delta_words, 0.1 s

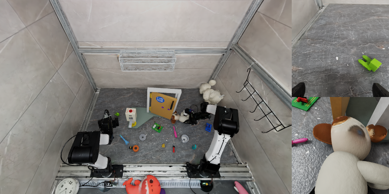R 326 872 487, -75 66 11, 16 1 99, 50. L -293 837 469, -27 47 84, 96 11 25, 93. Camera 901, 0 77 64, 100 0 0

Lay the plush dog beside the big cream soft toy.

R left 1 up 6 away 2 tipaway 1 close 41 L right 0
